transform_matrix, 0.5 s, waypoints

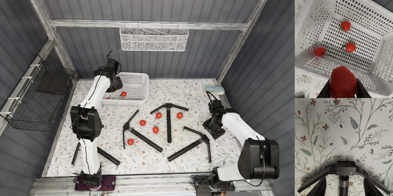R 253 -330 85, 7 -15 -99, -88 -48 1, 57. L 500 244 189, 45 3 -89, 34 -93 15, 36. Camera -122 60 912, 60 -2 -80, 0 -100 2
right matrix: 0.479 -0.875 0.067 0.253 -0.862 -0.484 -0.150 -0.330 0.164 0.014 -0.986 0.085; gripper: 0.057
left matrix: 0.824 0.344 0.450 0.500 0.373 -0.928 0.025 0.244 0.426 0.147 -0.893 0.189; gripper: 0.036

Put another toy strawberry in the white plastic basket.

right matrix: 0.479 -0.875 0.069 0.253 -0.862 -0.484 -0.150 -0.330 0.164 0.012 -0.986 0.085; gripper: 0.058
left matrix: 0.777 0.009 0.629 0.625 0.055 -0.997 -0.053 0.197 0.627 0.076 -0.775 0.137; gripper: 0.030
